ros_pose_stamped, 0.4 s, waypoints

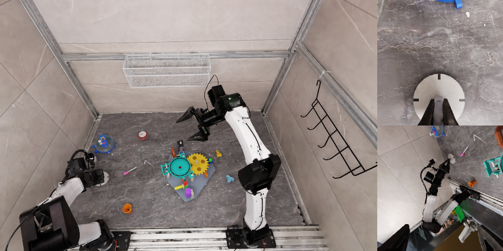R 341 -37 331, -13 88 -45, -38 -46 -80, 88. L 277 410 39, 49 11 -87, 22 -98 0, 9. Camera -104 -50 896, 64 0 -77, -2 -100 -1
right_pose: {position: {x: 0.3407, y: -0.0372, z: 0.3305}, orientation: {x: -0.842, y: 0.133, z: 0.154, w: 0.500}}
right_gripper: {position: 0.0878}
left_pose: {position: {x: 0.2775, y: 0.4097, z: 0.0386}, orientation: {x: -0.960, y: -0.106, z: -0.257, w: 0.027}}
left_gripper: {position: 0.0087}

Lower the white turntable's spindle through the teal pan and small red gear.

right_pose: {position: {x: 0.3432, y: -0.0227, z: 0.3241}, orientation: {x: -0.842, y: 0.136, z: 0.148, w: 0.501}}
right_gripper: {position: 0.0891}
left_pose: {position: {x: 0.2719, y: 0.3987, z: 0.0698}, orientation: {x: -0.951, y: -0.163, z: -0.261, w: 0.008}}
left_gripper: {position: 0.0000}
